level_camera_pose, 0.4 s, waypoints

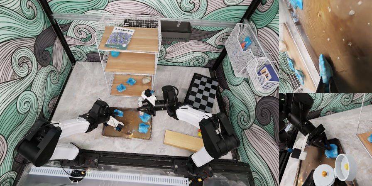R 6 736 403, -94 32 9, 16 20 97, 28. L -140 853 412, 49 71 51, -49 70 -52, 5. Camera 894, 1 83 56, 100 -1 0
R502684351406532509516520597028 L465713353549571551451570448005

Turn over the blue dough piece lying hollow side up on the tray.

R502684351406532509516521597000 L467706355557556560462583459000
